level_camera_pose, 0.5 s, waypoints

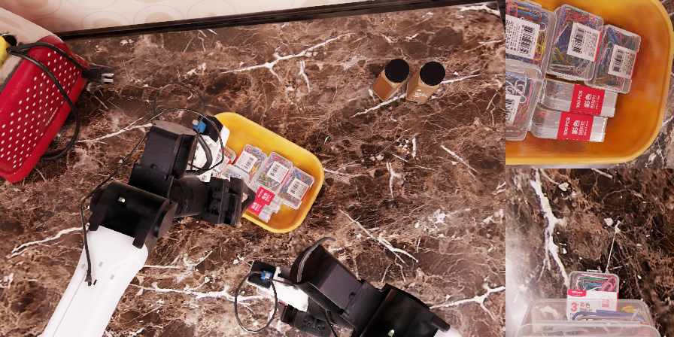R 52 796 -15, -47 87 12, 33 4 94, 49. L -44 784 136, 52 83 20, 84 -46 -29, 72. Camera 951, -1 98 22, 100 1 0
R513699246453587512533504594049 L489696284552583520584454471072

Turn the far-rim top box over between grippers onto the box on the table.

R518707244484599504538503592037 L486704287522597510590484459065
